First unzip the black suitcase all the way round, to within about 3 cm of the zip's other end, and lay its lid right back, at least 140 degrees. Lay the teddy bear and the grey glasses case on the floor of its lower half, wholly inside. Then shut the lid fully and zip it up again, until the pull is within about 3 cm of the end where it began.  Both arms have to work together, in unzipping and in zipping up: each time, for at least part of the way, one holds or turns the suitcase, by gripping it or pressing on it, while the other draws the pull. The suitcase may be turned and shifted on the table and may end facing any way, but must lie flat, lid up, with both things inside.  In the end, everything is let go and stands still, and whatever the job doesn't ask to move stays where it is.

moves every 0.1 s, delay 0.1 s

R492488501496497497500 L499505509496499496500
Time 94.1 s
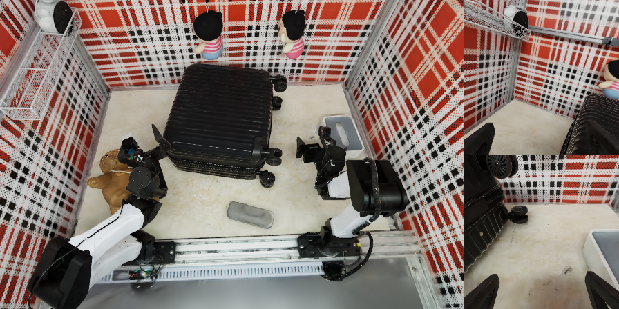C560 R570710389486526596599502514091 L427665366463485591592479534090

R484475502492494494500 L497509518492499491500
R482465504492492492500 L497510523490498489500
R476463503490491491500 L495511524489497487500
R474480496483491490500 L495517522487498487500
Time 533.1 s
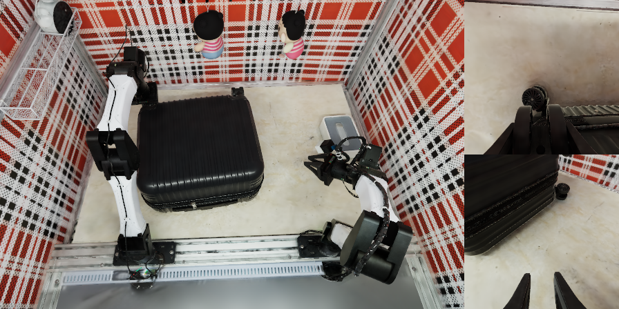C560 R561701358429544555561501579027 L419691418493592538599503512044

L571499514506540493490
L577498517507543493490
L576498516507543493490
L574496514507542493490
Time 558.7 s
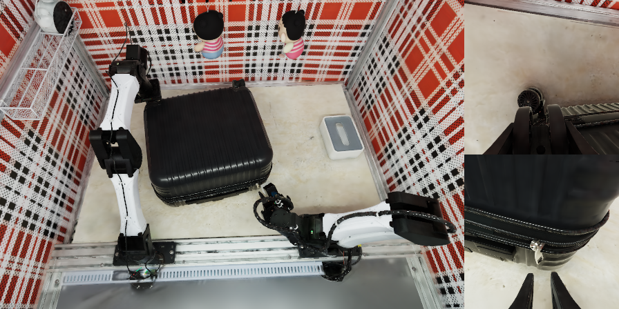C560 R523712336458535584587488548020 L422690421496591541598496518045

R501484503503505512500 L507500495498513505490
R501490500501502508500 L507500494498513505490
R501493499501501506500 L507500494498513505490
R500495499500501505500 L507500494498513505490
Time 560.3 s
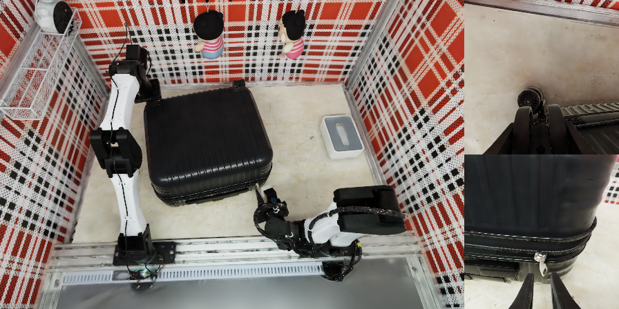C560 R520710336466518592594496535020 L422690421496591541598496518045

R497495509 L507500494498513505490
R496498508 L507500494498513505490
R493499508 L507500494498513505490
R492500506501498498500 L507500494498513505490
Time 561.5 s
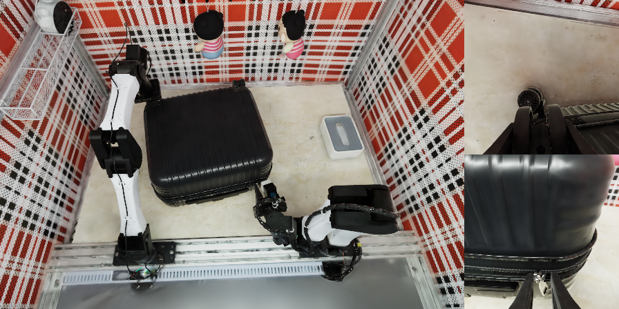C560 R519708340467516593594498534020 L422690421496591541598496518045

L507500494498513505490
L507500494498513505490
L507500494498513505490
L507500494498513505490
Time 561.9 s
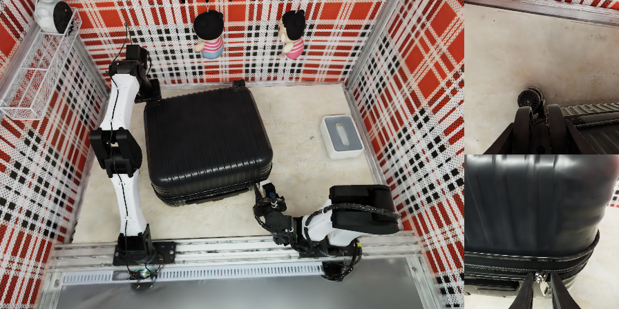C560 R519708340467516593594496534020 L422690421496591541598496518045

L507500494498513505490
R501499500500500501479 L507500494498513505490
R502500501500500501479 L507500494498513505490
R501500500500500501492 L507500494498513505490
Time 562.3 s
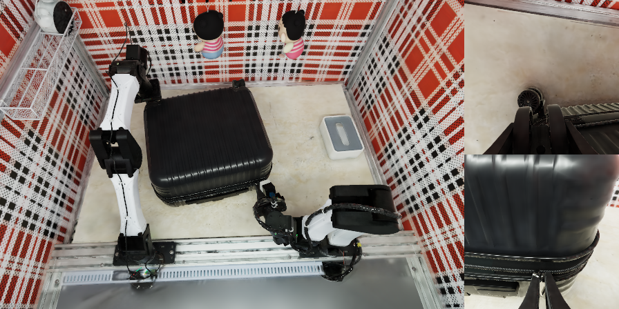C560 R519708340467516593594497534008 L422690421496591541598496518045

R501500500500500501493 L507500494498513505490
R501500500500500501493 L507500494498513505490
L507500494498513505490
L507500494498513505490
L507500494498513505490
L507500494498513505490
L507500494498513505490
L507500494498513505490
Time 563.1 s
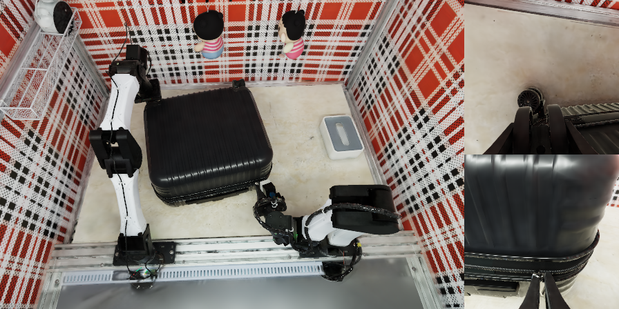C560 R519708340466516593594497534008 L422690421496591541598496518045

L507500494498513505490
L507500494498513505490
L507500494498513505490
R502502499498496495493 L507500494498513505490
R504504498495491490493 L507500494498513505490
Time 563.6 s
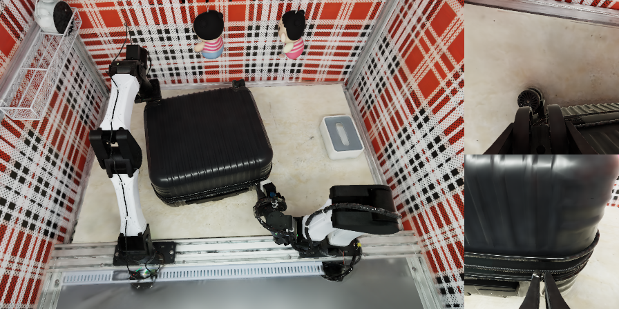C560 R519708340466516593594497535008 L422690421496591541598496518045

R508506499493488489493 L507500494498513505490
R508507499493487488493 L507500494498513505490
R506508499494488489493 L507500494497513506490
R505509498495488488493 L506500494497512506490
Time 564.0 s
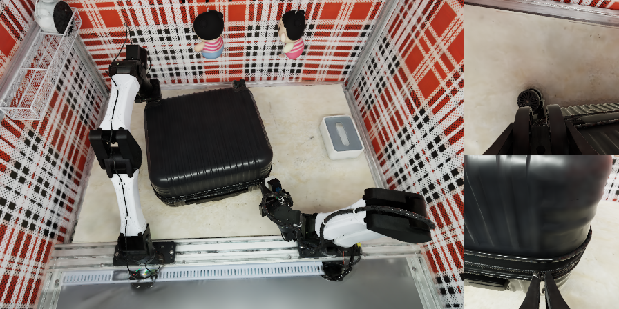C560 R523708341460523589591498542008 L422690422497591541598496517045

R504510497495487488493 L506500494497512506490
R504510496494486488493 L506500494497512506490
R502510495494485488493 L506500494497512506490
R501510494494484489493 L505500494497512506490
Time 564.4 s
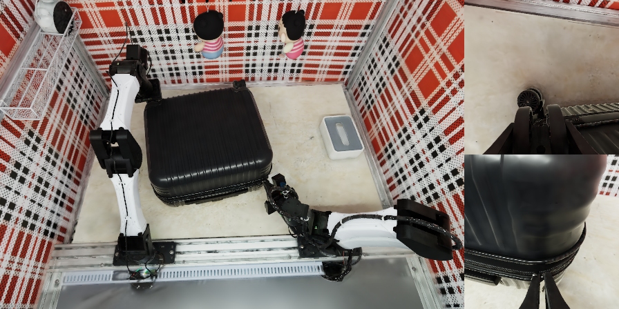C560 R525708342454529584587498548008 L422690422497591541599496516045

R499510494495484490493 L504500493497511506490
R498510494495483492493 L503500493497511506490
R496510494496483493493 L502500493497510506490
R496510494496483493493 L503500493497510506490
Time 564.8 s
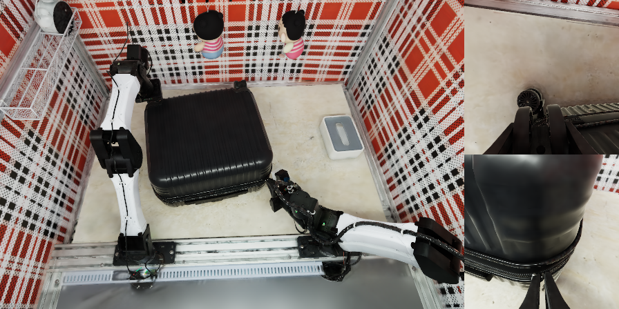C560 R528708344448533579583499555008 L423690422497591541599496515045

R495509493496483494493 L503500493497510506490
R494509492496482494493 L502500493497510506490
R493508492497482495493 L502500493497510506490
R493506492497482495493 L502500493497510506490
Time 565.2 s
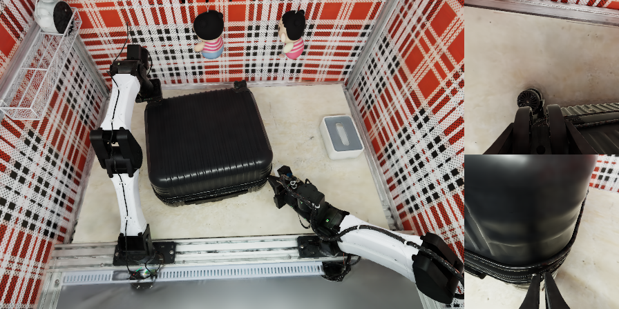C560 R529708346443534574579499561008 L423690422497591541599496515045

R491506490497484496493 L502500493497510506490
R490506488497486496493 L502500493497510506490
R491506488497489496493 L502500493497510506490
R491506488497490496493 L502500493497510506490
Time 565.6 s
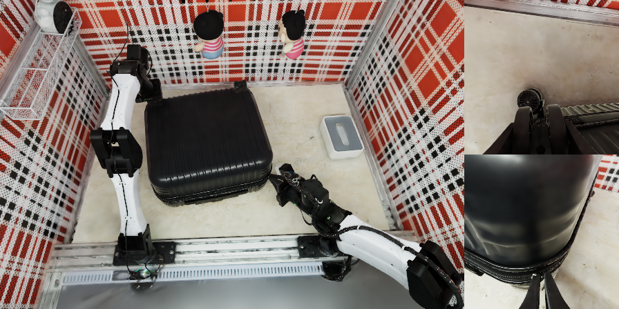C560 R530708347439535571575499566008 L423690422497591541599496515045

R491506488497490496493 L502500493497510506490
R491506489497491496493 L502500493497510506490
R491506489497491496493 L502500493497510506490
R492506490498492497493 L502500493497510506490
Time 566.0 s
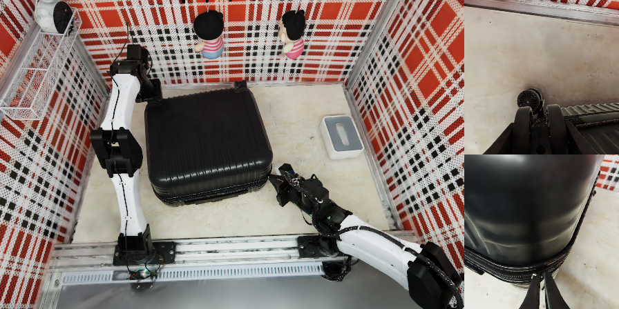C560 R530708347438536570575499567008 L423690422497591541599496515045

R492505491499492498493 L502500493497510506490
R493504492499493498493 L502500493497510506490
R494503493500494499493 L502500493497510506490
R495503494500495499493 L502500493497510506490
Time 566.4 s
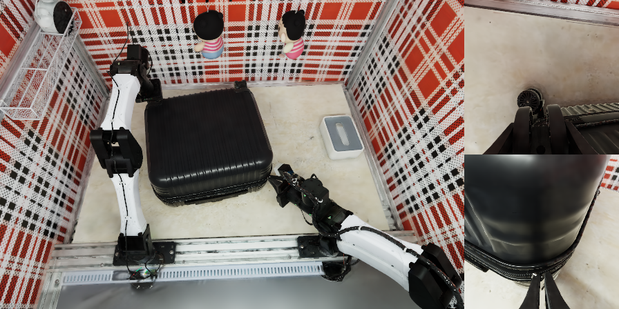C560 R529708346437536568573498568008 L423690422497591541599496515045

R495503494500495499493 L502500493497510506490
R495502495499496499493 L502500493497510506490
R495503495499496499493 L502500493497510506490
R495501493499491500493 L502500493497510506490
R495500492500487501493 L502500493497510506490
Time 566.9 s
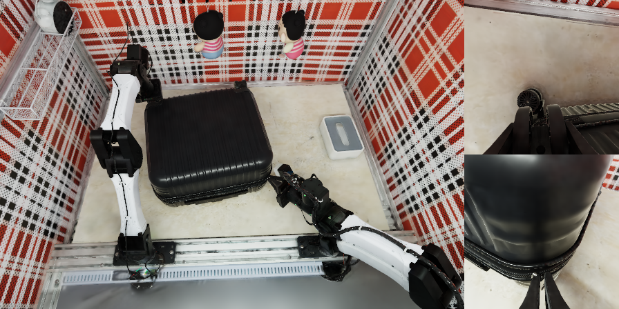C560 R529708345436537568572498569008 L423690422497591541599496515045

R497498495501486502493 L502500493497510506490
R500497500503488503493 L501500493497510506490
R502496504505491503493 L501500493497510506490
R504495509507493504493 L500500493497510506490
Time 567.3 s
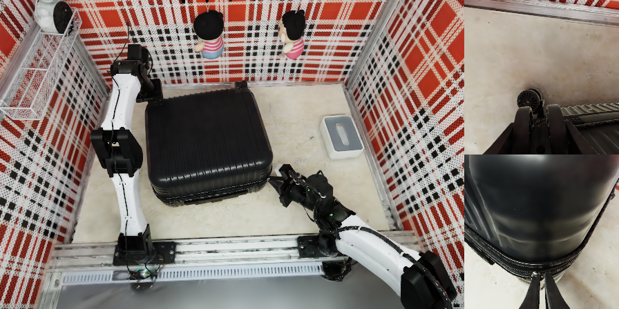C560 R529708345428536559563499577008 L424690422498591541599496515045

R506494512508495504493 L500500493497509506490
R507493514509497504493 L500500493497509506490
R507493514509497504493 L500500493498509506490
R507492515509498503493 L500500494498509505490
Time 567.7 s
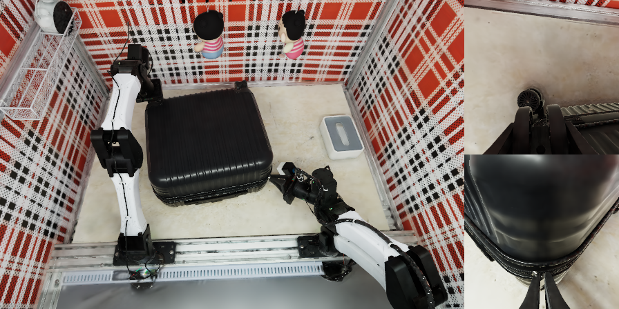C560 R530708346422533552555498583008 L424690422498591541599496515045

R507492515509497503493 L500500494498509505490
R507492515508497503493 L500500494498509505490
R508491517508497502493 L500500494498509505490
R508491518508497502493 L500500494498509505490
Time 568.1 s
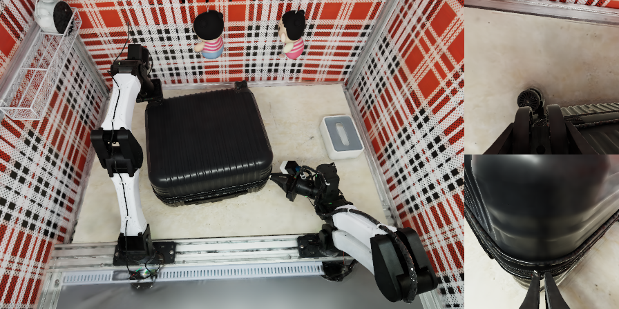C560 R530708348416529546547498588008 L424690422498591541599496515045

R508492519507497502493 L500500494498509505490
R508494518506497502493 L500500494498509505490
R507494518506496501493 L500500494498509505490
R507494518506496501493 L500500494498509505490
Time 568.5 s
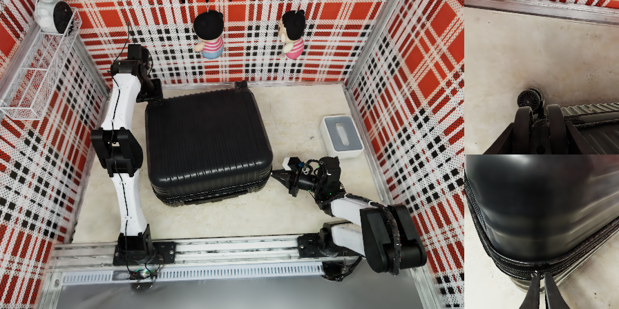C560 R531708350411526537538499592008 L424690422498591541599496515045

R506495517505494502493 L500500494498509505490
R505495516504493502493 L500500494498509505490
R504495517504492503493 L500500494498509505490
R504496517504492504493 L500500494498509505490
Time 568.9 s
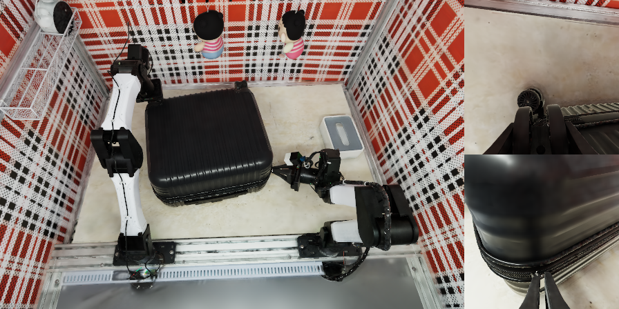C560 R532708354407524529530499595008 L424690422498591541599496515045

R504496520504494504493 L500500494498509505490
R504496522505496504493 L500500494498509505490
R504496522504500504493 L500500494498509505490
R504496522503503504493 L500500494498509505490
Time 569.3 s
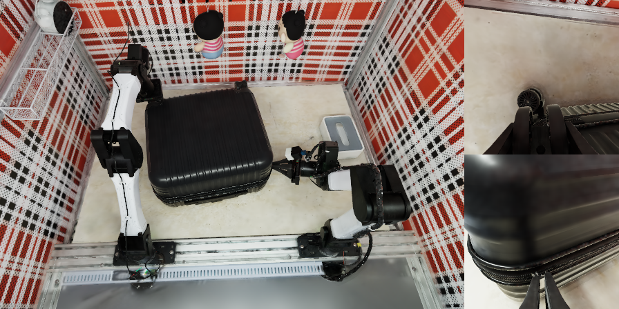C560 R531708358404519520520499598008 L424690422498591541599496515045

R503496524502505503493 L500500494498509505490
R503496527501506501493 L500500494498509505490
R503496527500506500493 L500500494498509505490
R502496526499507499493 L500500494498509505490
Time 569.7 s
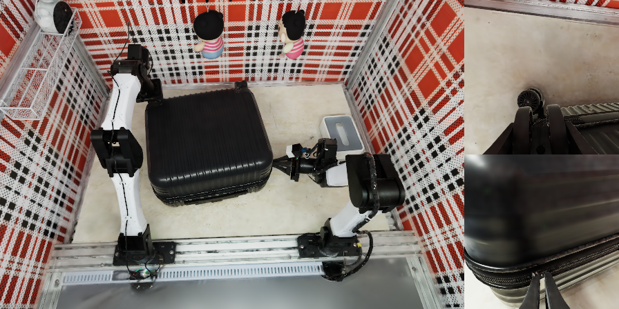C560 R531708361402514517517499599008 L424690422498591541599496515045

R502497526499507499493 L500500494498509505490
R501498527498507499493 L500500494498509505490
R500498527497507499493 L500500494498509505490
R499499527497507499493 L500500494498509505490
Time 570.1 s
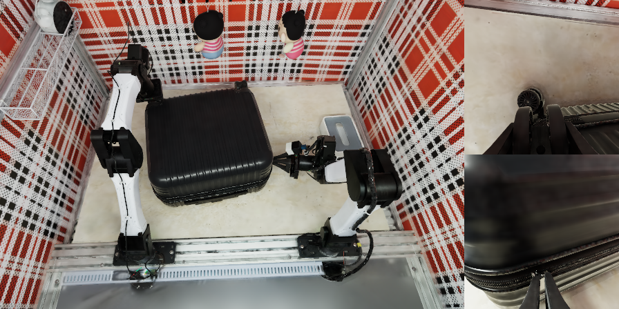C560 R530708363402513515515499599008 L424690422498591541599496515045

R500499524497508498493 L500500494498509505490
R500499521497508498493 L500500494498509505490
R501499518497508498493 L500500494498509505490
R501499518497508498493 L500500494498509505490
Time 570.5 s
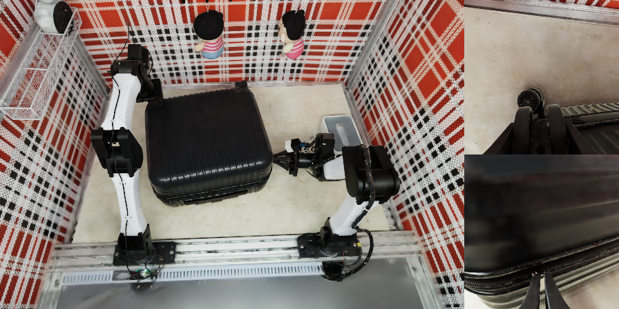C560 R530708365402512514514499599008 L424690422498591541599496515045

R501499518497508498493 L500500494498509505490
R501499518497508498493 L500500494498509505490
R501499518497508498493 L500500494498509505490
R501499518497508498493 L500500494498509505490
R501499518497508498493 L500500494498509505490
R502499524498510497493 L500500494498509505490
R503500530499512495493 L500500494498509505490
R502500538499511496493 L500500494498509505490
R501500544498510496493 L500500494498509505490
R500500549498509496493 L500500494498509505490
R500501550498510496493 L500500494498509505490
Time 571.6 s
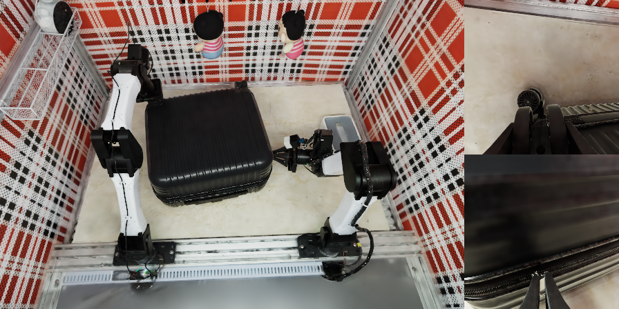C560 R529708370402512513513499599008 L424690422498591541599496515045

R500502550498510495493 L500500494498509505490
R500502550498510495493 L500500494498509505490
R499503550497510495493 L500500494498509505490
R499504546496510495493 L500500494498509505490
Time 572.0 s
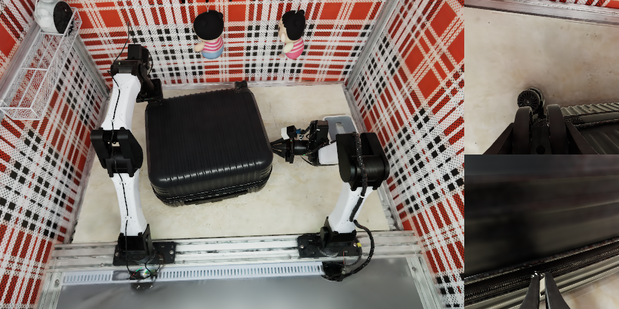C560 R527708378401512510510499599008 L424690422498591541599496515045

R500505539496510495493 L500500494498509505490
R500505535496510495493 L500500494498509505490
R500505532496509496493 L500500494498509505490
R500505532496509496493 L500500494498509505490
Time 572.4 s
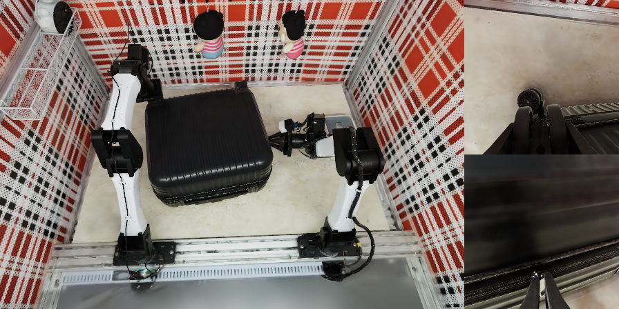C560 R526708384401511509509499600008 L424690422498591541599496515045

R500505531496509496493 L500500494498509505490
R500505530496509496493 L500500494498509505490
R499505529496509495493 L500500494498509505490
R499505528496509495493 L500500494498509505490
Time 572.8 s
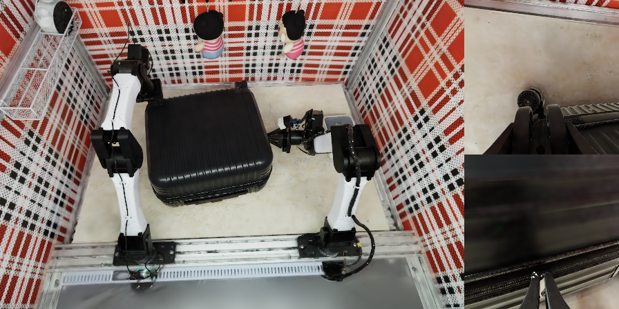C560 R525708388401510507507499600008 L424690422498591541599496515045

R500505525496510495493 L500500494498509505490
R500505522496510495493 L500500494498509505490
R501505521496510495493 L500500494498509505490
R501505521496510495493 L500500494498509505490
